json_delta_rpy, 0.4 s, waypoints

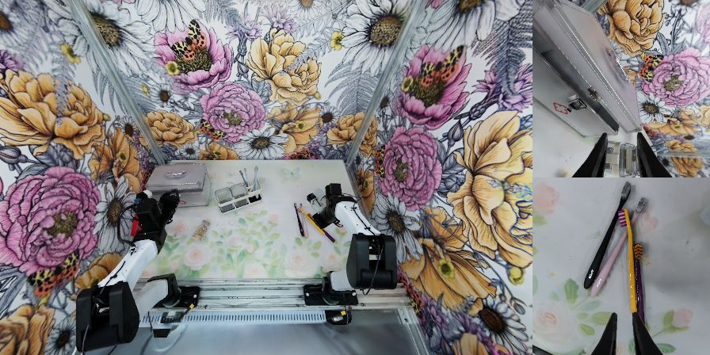R 277 -296 89, 23 13 -96, 52 -85 1, 19. L 351 333 205, 96 -1 -27, 23 -47 85, 33. Camera -149 -51 902, 65 -1 -76, -1 -100 0

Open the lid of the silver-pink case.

{"right": {"position": {"x": -27.4, "y": -40.9, "z": -9.7}, "rotation": {"roll": -6.0, "pitch": 11.5, "yaw": 3.1}, "grip": 0.19}, "left": {"position": {"x": 10.9, "y": -1.3, "z": 0.6}, "rotation": {"roll": -11.3, "pitch": -7.9, "yaw": 4.0}, "grip": 0.36}}
